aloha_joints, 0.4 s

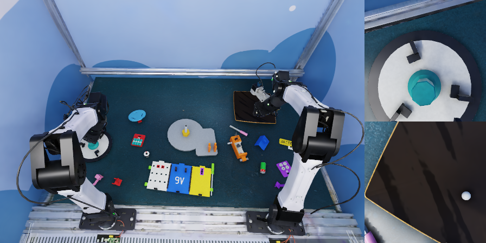R joints -3 118 92 -48 -13 -29, 461 -311 85, 29 19 -94, 44 -90 -4, 25. L joints 7 94 62 -46 -28 -65, 308 427 97, 12 49 -86, 97 -24 -1, 41. Camera -123 27 847, 57 2 -82, 2 -100 0
[0.131, 1.638, 1.077, -0.804, -0.489, -1.138, 0.44, -0.059, 2.059, 1.614, -0.840, -0.219, -0.512, 0.27]

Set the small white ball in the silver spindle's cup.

[0.131, 1.638, 1.077, -0.804, -0.489, -1.138, 0.45, -0.036, 2.350, 2.028, -1.063, -0.010, -0.023, 0.31]
